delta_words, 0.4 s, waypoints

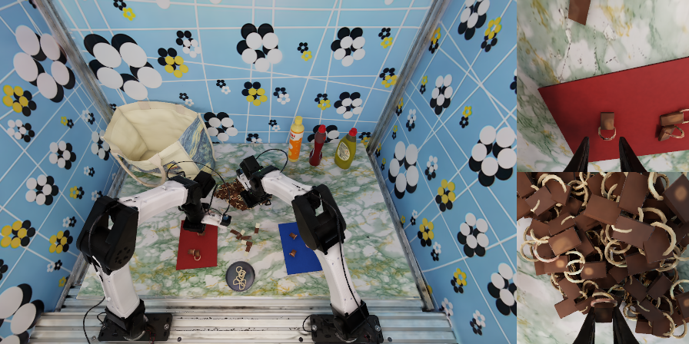R -32 847 547, -21 94 26, 82 3 57, 15. L -214 835 428, 0 100 0, -12 0 -99, 28. Camera 886, -1 77 63, 100 1 0

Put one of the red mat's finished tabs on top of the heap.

R left 9 up 2 away 11 tipaway 4 tipleft 1 close 5 L down 1 near 3 tipnear 1 open 1
